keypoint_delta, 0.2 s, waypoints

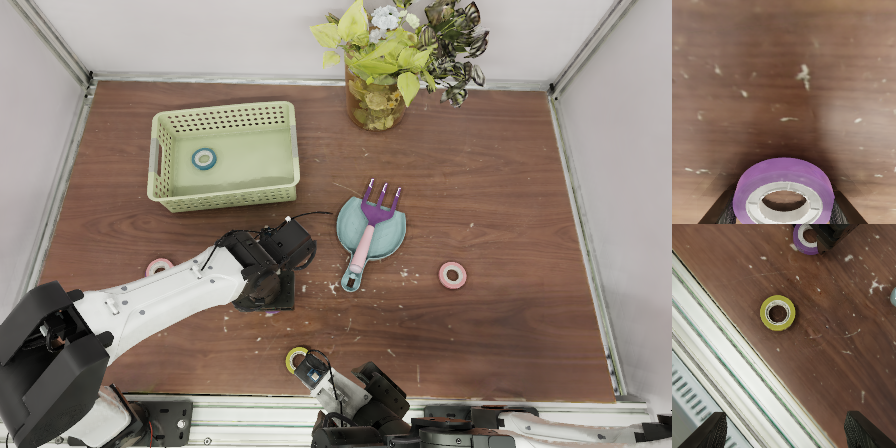R 15 612 -15, -36 87 32, 66 -1 76, 66. L -116 762 154, -1 100 -1, 100 1 2, 53. Camera 777, 1 93 38, 100 -1 0

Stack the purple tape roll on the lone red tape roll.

R501502503496495505488495500 L500490501461500498542501501
